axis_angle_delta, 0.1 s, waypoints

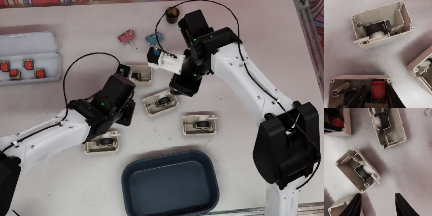R 400 -74 101, 10 32 -94, 95 -30 -1, 49. L 356 83 50, 53 -13 -84, -28 -96 -2, 29. Camera 10 -15 878, 38 -2 -93, 1 -100 2

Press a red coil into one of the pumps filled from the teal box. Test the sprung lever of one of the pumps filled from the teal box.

right position: 0.0 0.0 0.0; rotation: 0.25 -0.94 -0.22 0.3; gripper: 5.0
left position: -0.1 0.0 1.0; rotation: -0.67 0.44 -0.60 0.8; gripper: 2.8
